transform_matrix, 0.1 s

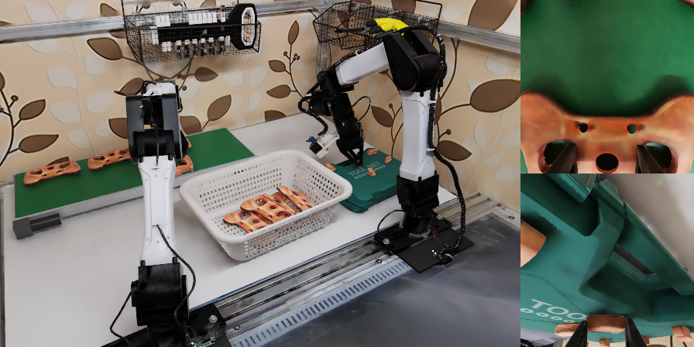R 251 -338 75, -27 -28 -92, 74 -68 -1, 30. L 514 128 63, 27 0 -96, -3 -100 -1, 43. Camera -474 383 634, 74 -42 -52, -49 -87 -1
right matrix: 0.620 0.736 -0.271 0.251 0.679 -0.676 -0.284 -0.338 -0.393 -0.008 -0.919 0.075; gripper: 0.030
left matrix: 0.961 -0.029 0.274 0.514 -0.030 -1.000 0.002 0.128 0.274 -0.010 -0.962 0.063; gripper: 0.043

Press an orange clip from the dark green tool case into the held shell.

right matrix: 0.620 0.736 -0.271 0.251 0.679 -0.676 -0.284 -0.338 -0.393 -0.008 -0.920 0.074; gripper: 0.000
left matrix: 0.959 -0.029 0.282 0.515 -0.030 -1.000 -0.001 0.128 0.282 -0.007 -0.959 0.066; gripper: 0.000
